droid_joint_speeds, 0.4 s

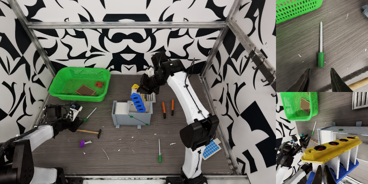R joints 20 111 124 -80 -32 35, 370 -73 282, 14 62 -78, -9 -77 -63, 3. L joints 8 81 34 -6 24 30, 327 276 52, 57 -33 -75, -50 -86 0, 34. Camera -108 -57 884, 62 -1 -79, -1 -100 1

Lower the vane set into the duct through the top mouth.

[0.03, -0.12, -0.21, 0.08, 0.04, -0.03, 1.00, 0.00, 0.00, 0.00, -0.01, 0.00, 0.00, 0.62]
